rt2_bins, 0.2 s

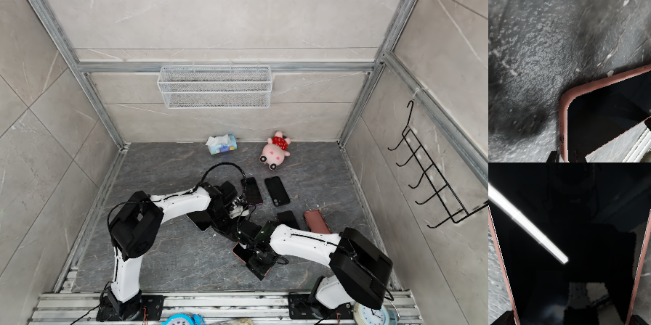R 127 -132 24, -1 -1 -100, 74 -68 0, 72. L 218 -24 36, -35 -41 -84, -54 -65 54, 12. Camera -117 -57 888, 64 -1 -77, -1 -100 0

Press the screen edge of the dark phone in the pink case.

0 128 128 128 127 128 128 55 128 127 126 128 128 128 224
